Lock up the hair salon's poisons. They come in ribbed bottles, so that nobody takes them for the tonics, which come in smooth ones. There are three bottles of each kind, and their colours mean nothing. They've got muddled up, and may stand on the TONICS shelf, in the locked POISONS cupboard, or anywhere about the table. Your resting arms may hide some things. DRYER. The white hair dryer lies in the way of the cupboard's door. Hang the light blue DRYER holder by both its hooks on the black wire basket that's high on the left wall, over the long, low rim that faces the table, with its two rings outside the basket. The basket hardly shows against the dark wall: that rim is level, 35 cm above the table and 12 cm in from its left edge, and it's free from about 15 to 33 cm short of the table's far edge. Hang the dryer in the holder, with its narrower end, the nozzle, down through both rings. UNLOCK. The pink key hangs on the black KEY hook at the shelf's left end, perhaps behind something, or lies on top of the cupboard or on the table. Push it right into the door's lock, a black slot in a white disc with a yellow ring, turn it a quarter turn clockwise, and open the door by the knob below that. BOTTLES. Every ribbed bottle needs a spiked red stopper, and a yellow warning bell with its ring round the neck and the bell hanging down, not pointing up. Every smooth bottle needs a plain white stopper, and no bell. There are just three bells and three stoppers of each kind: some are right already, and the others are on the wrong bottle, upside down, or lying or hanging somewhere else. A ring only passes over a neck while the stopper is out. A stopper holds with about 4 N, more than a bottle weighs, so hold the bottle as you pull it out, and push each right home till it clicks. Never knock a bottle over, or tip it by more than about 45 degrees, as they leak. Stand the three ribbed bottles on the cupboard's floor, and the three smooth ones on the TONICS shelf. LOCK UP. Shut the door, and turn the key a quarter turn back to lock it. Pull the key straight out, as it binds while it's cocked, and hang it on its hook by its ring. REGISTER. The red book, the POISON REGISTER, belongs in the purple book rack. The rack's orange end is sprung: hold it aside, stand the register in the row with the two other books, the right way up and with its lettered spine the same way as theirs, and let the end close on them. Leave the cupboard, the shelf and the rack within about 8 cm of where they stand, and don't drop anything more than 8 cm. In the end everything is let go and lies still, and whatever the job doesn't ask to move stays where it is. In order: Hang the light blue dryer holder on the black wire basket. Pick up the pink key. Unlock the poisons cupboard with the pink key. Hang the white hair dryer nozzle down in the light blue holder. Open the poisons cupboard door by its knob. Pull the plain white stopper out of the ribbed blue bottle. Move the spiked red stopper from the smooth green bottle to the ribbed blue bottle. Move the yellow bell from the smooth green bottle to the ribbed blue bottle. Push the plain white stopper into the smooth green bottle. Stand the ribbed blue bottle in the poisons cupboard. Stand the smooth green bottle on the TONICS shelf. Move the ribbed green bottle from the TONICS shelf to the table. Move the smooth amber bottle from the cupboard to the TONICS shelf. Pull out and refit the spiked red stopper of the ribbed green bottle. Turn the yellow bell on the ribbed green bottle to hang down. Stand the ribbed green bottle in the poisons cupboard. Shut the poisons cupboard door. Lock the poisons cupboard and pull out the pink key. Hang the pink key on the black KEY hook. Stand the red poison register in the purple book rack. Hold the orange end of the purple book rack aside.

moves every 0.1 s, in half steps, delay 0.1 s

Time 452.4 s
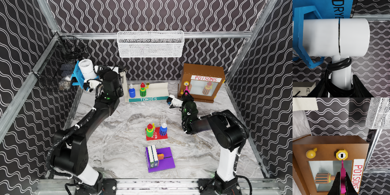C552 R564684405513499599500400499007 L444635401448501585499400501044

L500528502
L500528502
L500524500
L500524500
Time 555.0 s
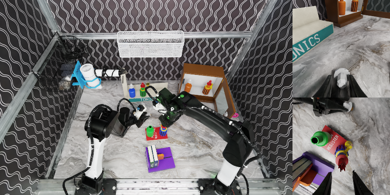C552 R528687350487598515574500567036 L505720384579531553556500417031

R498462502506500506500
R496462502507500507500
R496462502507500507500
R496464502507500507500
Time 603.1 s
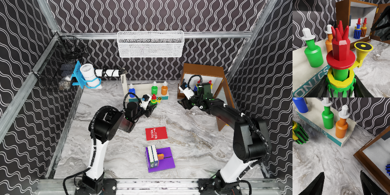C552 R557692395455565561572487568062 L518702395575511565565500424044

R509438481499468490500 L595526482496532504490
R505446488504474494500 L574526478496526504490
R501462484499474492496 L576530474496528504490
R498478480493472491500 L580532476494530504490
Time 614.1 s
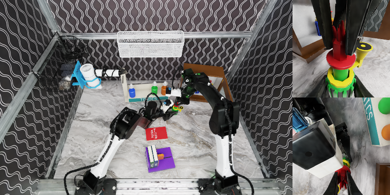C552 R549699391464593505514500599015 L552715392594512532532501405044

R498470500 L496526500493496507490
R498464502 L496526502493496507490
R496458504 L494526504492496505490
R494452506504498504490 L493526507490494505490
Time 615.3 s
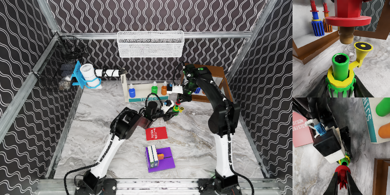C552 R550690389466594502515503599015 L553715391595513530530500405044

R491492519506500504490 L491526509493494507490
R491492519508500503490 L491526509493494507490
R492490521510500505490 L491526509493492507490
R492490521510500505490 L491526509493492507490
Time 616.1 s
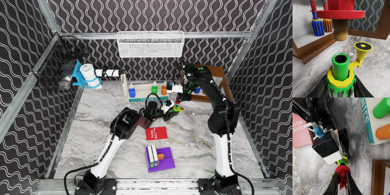C552 R549688390464593505514500599015 L553715391595513530530500405044

R498502502 L491526509493494507490
R500506500 L491526509493494507490
R500504498 L491526509493494507490
L491526509493494507490
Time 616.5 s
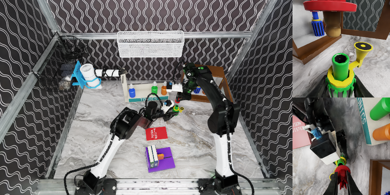C552 R549689391464593505514500599015 L553715391595513530530500405044

L491526509493492507490
L491526509493492507490
R525500506500504504490 L496512504496496502514
R551498514500510506490 L500498500500500500512
R570496521501516510490 L498496504500500500508
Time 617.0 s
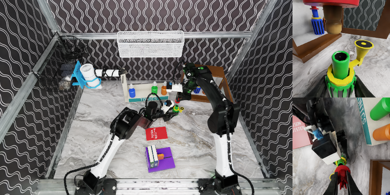C552 R550689391463593505515501599015 L552719390594516529530498405055

R586492525503520510490 L497472510506498496500
R586484523505520512490 L483470507506498494500
R576478520507516511490 L470466506506498494500
R545474510509508509490 L458466501506498494500
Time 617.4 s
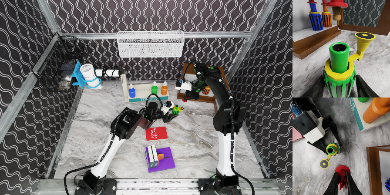C552 R566691397460591509529503596015 L551719389594516529529500404055

R520472504509502507490 L450462500502496496500
R504474498506498506490 L444460504502494496500
R496474494506498504490 L443458509502494494500
R498474494506498502490 L432442501501494492500
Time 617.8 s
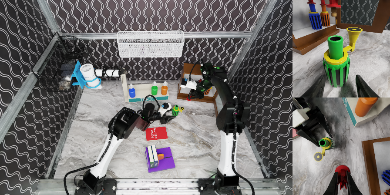C552 R568691397459590511530503595015 L546719386595517528528500404055

R500476494506498502490 L421428494499492490500
R500476494506498502490 L425422496501492490500
R500478496 L456392498496486480500
R500484498 L482364499494480472500
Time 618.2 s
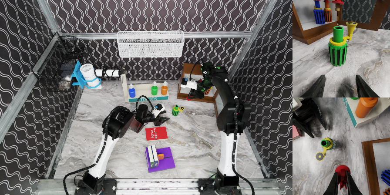C552 R568688397458590512530501596015 L535719383594521529531492405055

L496360502498480470500
R500504500 L507334507499474464500
R500506500 L511344515511478467500
R500506500 L507358517518482470500
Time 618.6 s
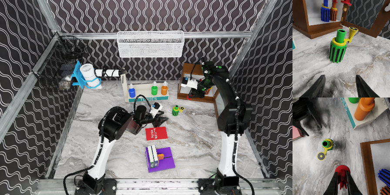C552 R568687397458590513529500596015 L535714379591522534539475411055

R500504500 L505344518515478467500
R500504500 L501354518518480470500
L501356516524484472500
L504364520528488474500
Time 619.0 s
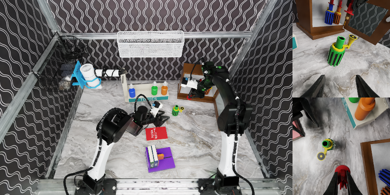C552 R568687397458590513529500596015 L536709379590520540544470416055

L503354512518480469500
L508332503509472461500
L510330503515476461500
L505342512521482466500
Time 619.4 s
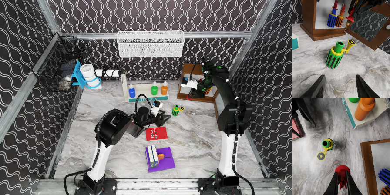C552 R568687397458590513529500596015 L538703376588518545548463421055

L499350514515474463500
L501344508507466459500
L501344508511470461500
L501348510517480465500
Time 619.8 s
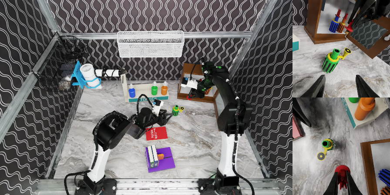C552 R568687397458590513529500596015 L539699375584517552554456428055

L497352512513472463500
L499350508505464457500
L499352508509468459500
L504344500508466455500
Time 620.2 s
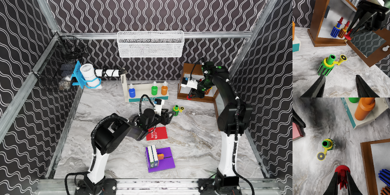C552 R568687397458590513529500596015 L542693374579515560558449437055

L500348506504460454500
L500350506500454450500
L499352508506464453500
L489354517515472457500
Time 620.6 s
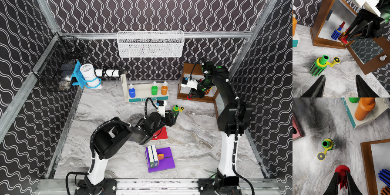C552 R568687397458590513529500596015 L546691370571516569562440450055

L490350521512466453500
L488352521515472457500
L491354517517478459500
L499356510514474455500
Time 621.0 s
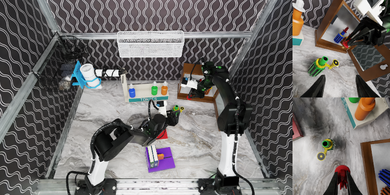C552 R568687397458590513529500596015 L546689372564515575564436458055

L505354508510464449500
L506354506512468451500
L506368506508464447500
L499388512504458446500
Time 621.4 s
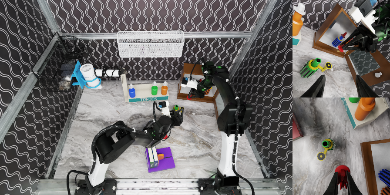C552 R568687397458590513529500596015 L550683370557511582562429466055

L501402516499452442504
L507420509497450442500
L505438510495450442500
L501446514497448440500
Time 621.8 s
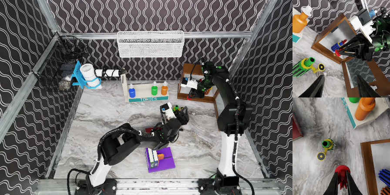C552 R568687397458590513529500596015 L555683369539508592555418484058

L497458518499446438500
L495466518499446436500
L495480516501448434500
L495490516501450434500
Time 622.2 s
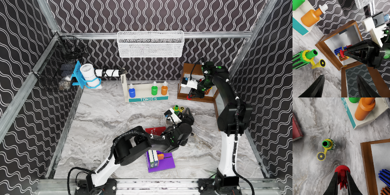C552 R568687397458590513529500596015 L559689371522508597545411497058

L493502519503452434500
L491506519505456435500
L489494517507462441500
L487484515510470447500
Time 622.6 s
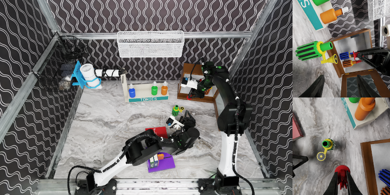C552 R568687397458590513529500596015 L560702373503508600527404507058

L489472513510474451500
L493466511510478455500
L495464510511482459500
L497462508511484463500
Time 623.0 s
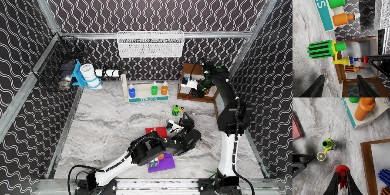C552 R568687397458590513529500596015 L559706374497507600518402508058

L497460508511486465500
L499456508511486467500
L499454508511488467500
L499454508511488467500
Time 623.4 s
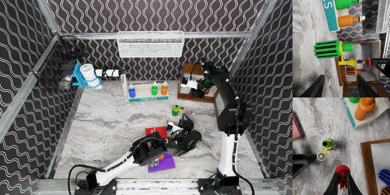C552 R568687397458590513529500596015 L559710374494507600514401508058

L499456508512488469500
L498450506510490471500
L498444506510492473500
L498440506510492473500
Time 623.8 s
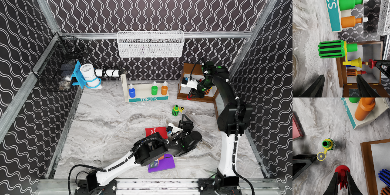C552 R568687397458590513529500596015 L559712375492507599511401508058

L500438506510492475500
L500438506510492475500
L500438506510494475500
L498444504510494477500
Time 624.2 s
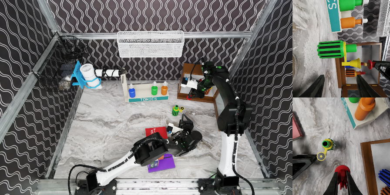C552 R568687397458590513529500596015 L559710375491506599508401507058

L498452504509496481500
L500456502507498485500
L502464502505498490500
L502470502504500494500
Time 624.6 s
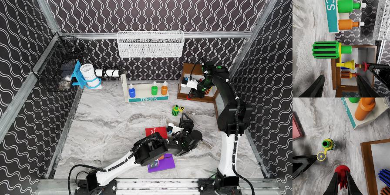C552 R568687397458590513529500596015 L559708375489504599502400504058

L502474502
L502482502
L500492502
hold
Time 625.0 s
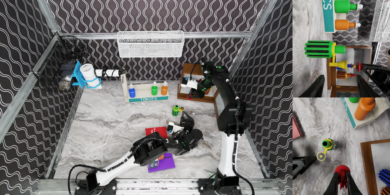C552 R568687397458590513529500596015 L559703375489503599498400503058

L500508502
L500508500
L500508500
L500508500
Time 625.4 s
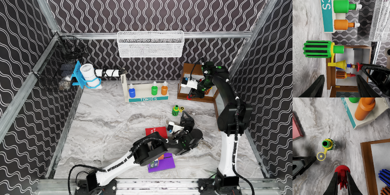C552 R568687397458590513529500596015 L559703375489503599499400503058

L498508500
L498508500
L498508500
L500508500
L500508500
L498508500
L500508500
L500506500
L501512516
L500516530
L505516532
L501520536
L499532534
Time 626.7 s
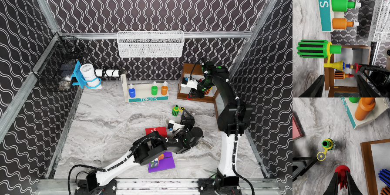C552 R568687397458590513529500596015 L560701379489502599497400502058

L500540528498500506500
L502538520498500506500
L503532518498502506500
L501528518
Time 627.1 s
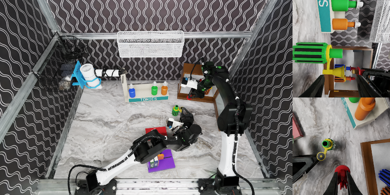C552 R568687397458590513529500596015 L560703382489502599499400502058

L502524522
L500526524
L500530520
L501532512
